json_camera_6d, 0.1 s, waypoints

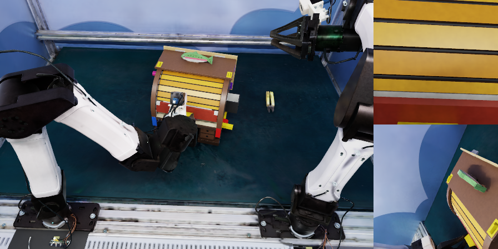R 219 -210 678, -91 -12 39, 34 29 90, 32. L -7 -21 788, 23 -54 81, 97 14 -18, 40. Camera 686, 0 -68 -74
{"right": {"position": [0.219, -0.210, 0.678], "rotation": [0.223, -0.949, 0.222, 0.339, 0.290, 0.895], "gripper": 0.032}, "left": {"position": [-0.007, -0.021, 0.788], "rotation": [0.018, -0.831, -0.556, 0.973, 0.142, -0.181], "gripper": 0.040}}

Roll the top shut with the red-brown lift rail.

{"right": {"position": [0.219, -0.210, 0.677], "rotation": [0.217, -0.950, 0.225, 0.334, 0.289, 0.897], "gripper": 0.033}, "left": {"position": [-0.006, -0.016, 0.794], "rotation": [0.027, -0.814, -0.580, 0.971, 0.158, -0.177], "gripper": 0.038}}
